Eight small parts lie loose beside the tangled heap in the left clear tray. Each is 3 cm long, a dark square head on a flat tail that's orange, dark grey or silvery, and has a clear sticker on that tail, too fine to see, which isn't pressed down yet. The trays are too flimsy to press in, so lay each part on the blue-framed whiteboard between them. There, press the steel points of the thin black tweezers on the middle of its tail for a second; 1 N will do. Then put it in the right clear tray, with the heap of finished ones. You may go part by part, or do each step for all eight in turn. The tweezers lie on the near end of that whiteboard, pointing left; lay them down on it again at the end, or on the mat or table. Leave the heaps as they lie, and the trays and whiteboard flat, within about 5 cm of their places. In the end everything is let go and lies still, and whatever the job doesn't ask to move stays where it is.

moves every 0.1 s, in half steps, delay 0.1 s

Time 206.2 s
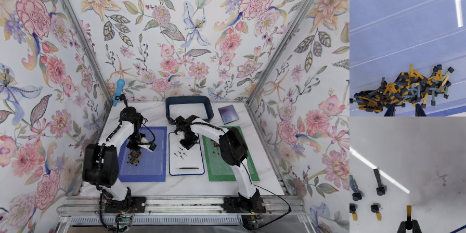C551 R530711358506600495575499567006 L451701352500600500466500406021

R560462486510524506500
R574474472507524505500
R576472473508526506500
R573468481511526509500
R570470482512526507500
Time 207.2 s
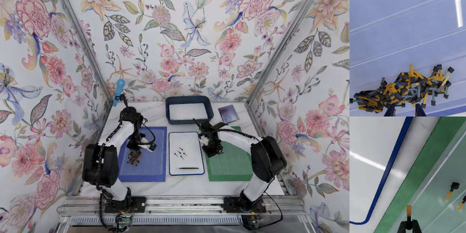C551 R560709344504600495590499544006 L451701352500600500466500406021

R552496485509522504500
R537504494509524504500
R526510500509526504500
R518510503509524504500
R510508508509518504500
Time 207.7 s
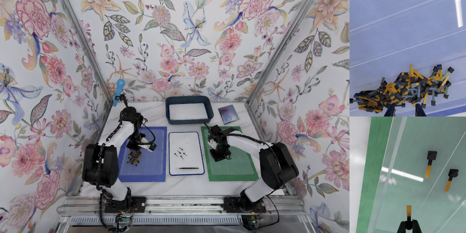C551 R568713339503600494595499532006 L451701352500600500466500406021

R503504514511512505500
R500502515511508505500
R501502513509508504500
R502504512507506503500
R502506512507506503500
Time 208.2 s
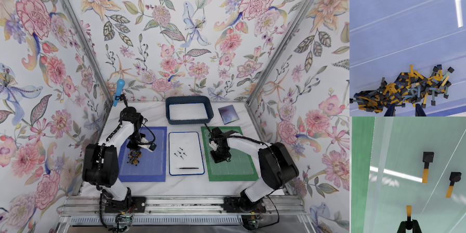C551 R568716339502600496595499530006 L451701352500600500466500406021

R502508510506506502500
R502504510506506502500
R502500510504506502500
R503498508504506502500
R504498506502506501500
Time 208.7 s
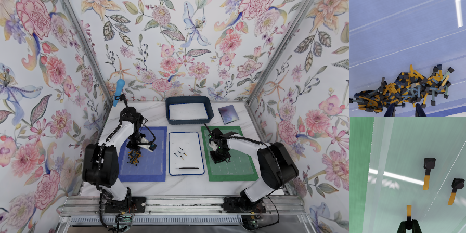C551 R568717340502600498595499530006 L451701352500600500466500406021

R504496506502506501500
R505496504502506501500
R505496504
R503496503
R501496503
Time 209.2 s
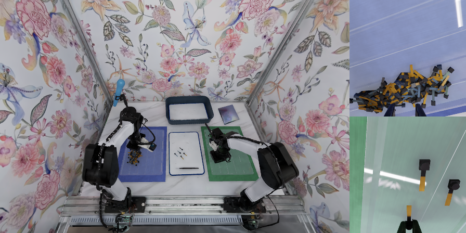C551 R569718340502600498596499528006 L451701352500600500466500406021

hold
hold
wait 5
R499486502502500501515
R499476502500500500515
R500464500500500500510
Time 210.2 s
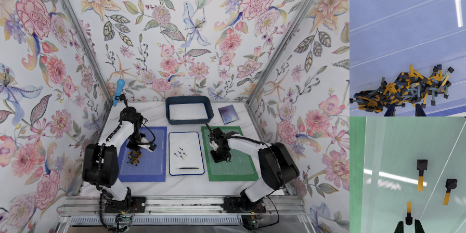C551 R569717341501600499596499527020 L451701352500600500466500406021

R499454502
R488450504500492500500
R476452505498482499500
R450460510498476499500
R429468509496470498500
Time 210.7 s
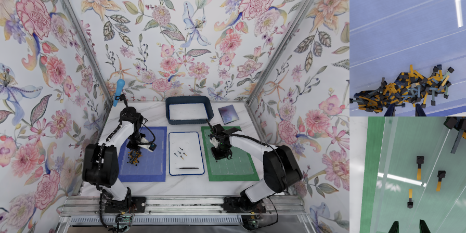C551 R566708343500600501595500531020 L451701352500600500466500406021

R441484506494476498500
R439500505493478495500
R434506507493480495500
R423506513495480496500
R412504519496480498500
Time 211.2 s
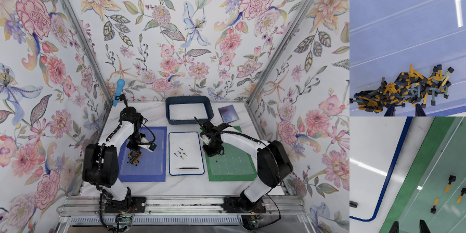C551 R552705345501600500589499545020 L451701352500600500466500406021

R412504518497480497500
R417506517497482497500
R414508514495482496500
R417510513495482496500
R418510514495482496500
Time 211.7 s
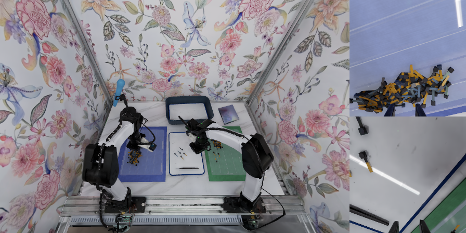C551 R535705351500600501583499556020 L451701352500600500466500406021

R419518512495478496500
R425522508493478495500
R442526504493480495500
R458532498494476493500
R469538496494474493500
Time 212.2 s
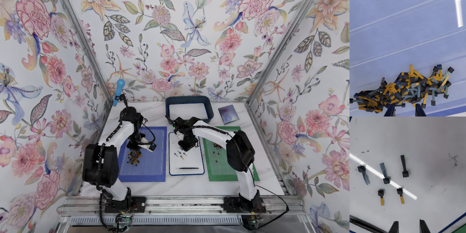C551 R521707355500600502577499564020 L451701352500600500466500406021

R476532496496476494500
R483538495495482496500
R487538495497488497500
R488534497498492499500
R492540494497494497500
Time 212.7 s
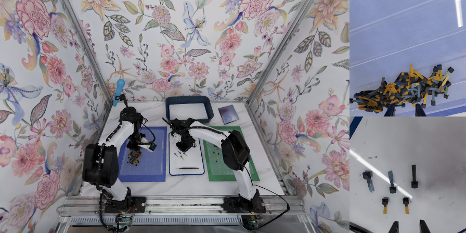C551 R519709355500600501572499569020 L451701352500600500466500406021

R495544491495494496500
R496546490495494496500
R496542490495494496500
R495542491495494496500
R495542491495494496500
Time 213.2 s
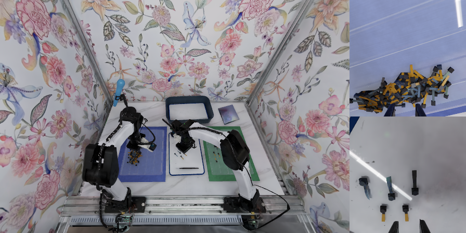C551 R519712355500600501572499569020 L451701352500600500466500406021

R495542491495494496500
R498538490496494494500
R498532490496494494500
R498530490495494496500
R496530488495494496500
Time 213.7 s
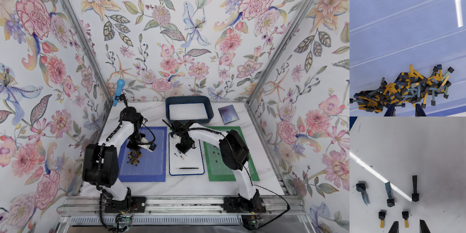C551 R519714355500600501572499570020 L451701352500600500466500406021

R496528488493494495500
R498524488495494496500
R499514493497496497500
hold
hold
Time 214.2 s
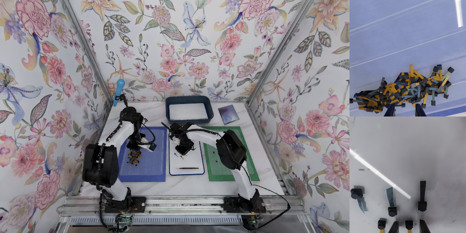C551 R519718354502600499570499571020 L451701352500600500466500406021

hold
R499498502500500500486
R500498500500500500486
R499498502500500500493
hold
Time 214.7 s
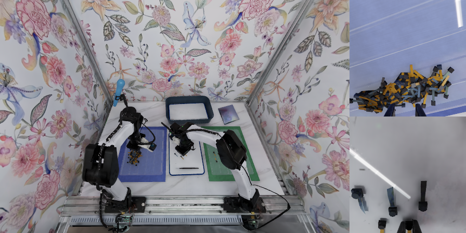C551 R519718354502600499570499572006 L451701352500600500466500406021

hold
hold
R499498502500500500506
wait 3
R500488500
R500476500
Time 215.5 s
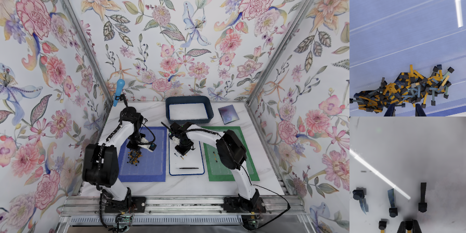C551 R518717354502600499570499572006 L451701352500600500466500406021

R500464500
R501456498
R513456499500508500500
R526456500500516500500
R554456501500522500500
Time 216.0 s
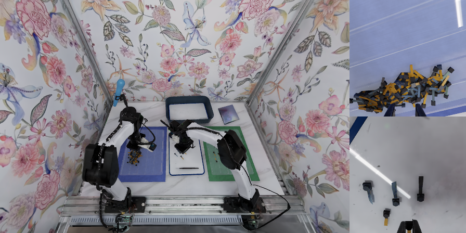C551 R518713354503600498570499571006 L451701352500600500466500406021

R573448502503528503500
R594452503503528503500
R601462503505526504500
R592474502505522504500
R590484498503520503500
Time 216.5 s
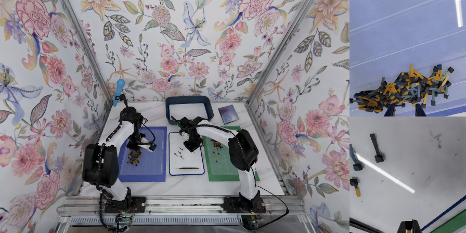C551 R535708354504600496580499560006 L451701352500600500466500406021

R585486503505518504500
R586484506507516505500
R588484507508516506500
R589484505508516506500
R589484505507514503500
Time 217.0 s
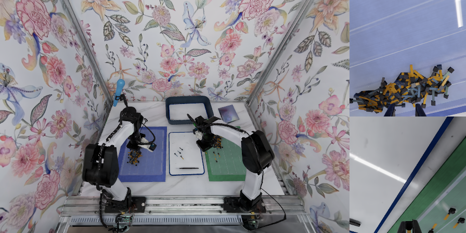C551 R553708354503600495587499549006 L451701352500600500466500406021

R590486503507514503500
R590488503507514503500
R587490499507512503500
R582500500506514502500
R574506500506514502500
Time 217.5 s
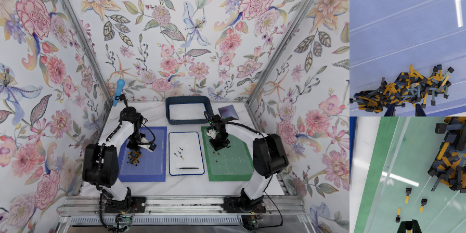C551 R571707355502600496592500538006 L451701352500600500466500406021

R556510500506512500500
R541516500506514500500
R530516502508514501500
R523512501508514501500
R516514502508510501500
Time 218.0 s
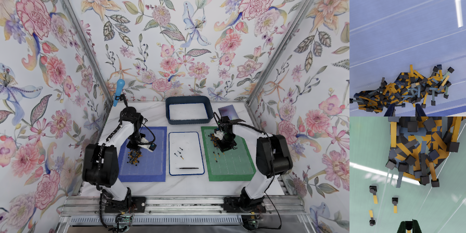C551 R579712354501600495595500530006 L451701352500600500466500406021

R508514501508508501500
R504514500506506500500
R504514500506506500500
R504514500504506500500
R505518498504504500500
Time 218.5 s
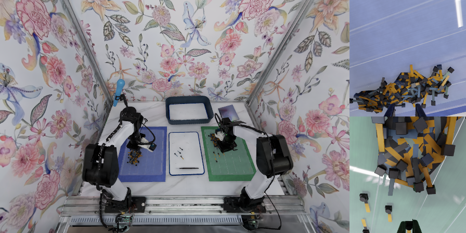C551 R580715355501600497596500529006 L451701352500600500466500406021

R506520496
R507518494
R506512496
R506510496
R507508494
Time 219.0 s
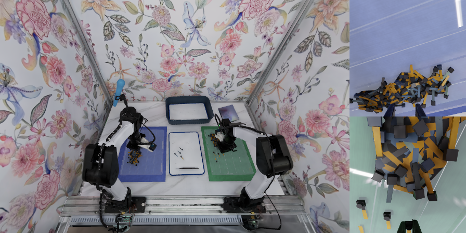C551 R580716355501600499596500529006 L451701352500600500466500406021

R505508493
R506508492
R507506494
R505502498
R504498502
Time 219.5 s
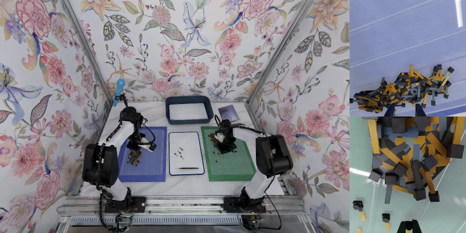C551 R580717354501600498596500528006 L451701352500600500466500406021

hold
hold
hold
R501486498500502500515
R501474498500500500515
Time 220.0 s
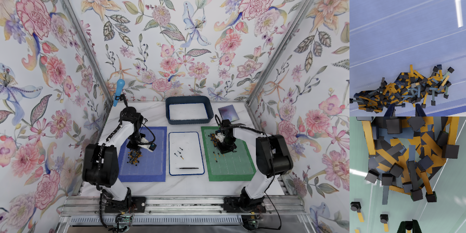C551 R580717354501600498596499528011 L451701352500600500466500406021

R500460500500500500510
R498448504
R487440510504492502500
R475442509504484502500
R448448506504476502500
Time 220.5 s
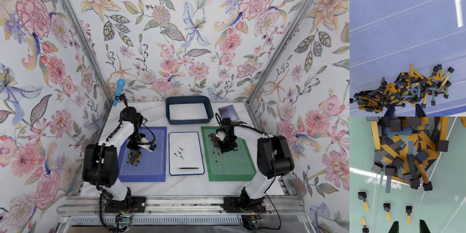C551 R580712355501600498596499528020 L451701352500600500466500406021

R425452503502472501500
R436462502502476501500
R433474505502480501500
R429488503497484501500
R415494506497484501500
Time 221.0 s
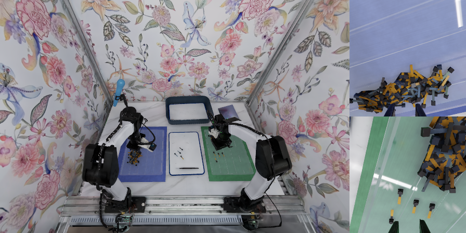C551 R568706356502600499591499541020 L451701352500600500466500406021

R402496507497482501500
R402496507497484501500
R402494507497486501500
R429496503497490501500
R430496501497490501500
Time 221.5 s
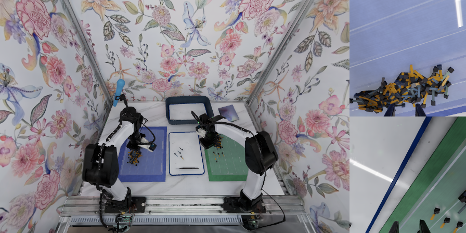C551 R550706358502600500585499552020 L451701352500600500466500406021

R426496502497488501500
R408496507497486501500
R426498502497488501500
R427500498497488501500
R425498497496486500500
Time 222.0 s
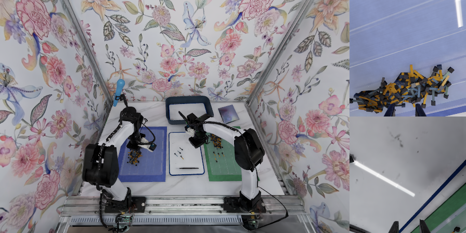C551 R537706359502600500581498558020 L451701352500600500466500406021

R408498503497484501500
R400508500497480501500
R412514492496478498500
R438516492494482498500
R456520492494480498500
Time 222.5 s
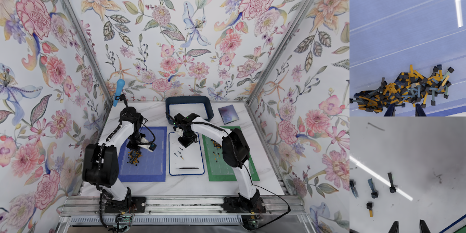C551 R520708361501600501575498566020 L451701352500600500466500406021

R466522492496476498500
R474518494496480498500
R480522492496484500500
R483524493497490501500
R485520494499492502500
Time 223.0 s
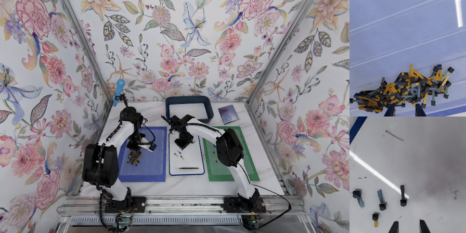C551 R518711361503600500570498571020 L451701352500600500466500406021

R485526494497492501500
R489528491497492501500
R489530491497492501500
R489528489496494500500
R489524491496494500500
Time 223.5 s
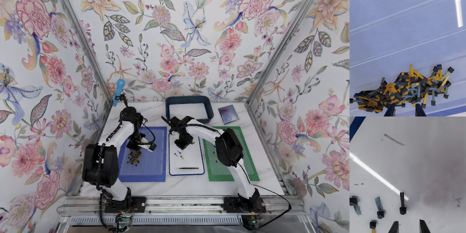C551 R518714361502600500570498572020 L451701352500600500466500406021

R488526493497494501500
R489526491497494501500
R489524489496494498500
R489518491496494500500
R489514491496494500500
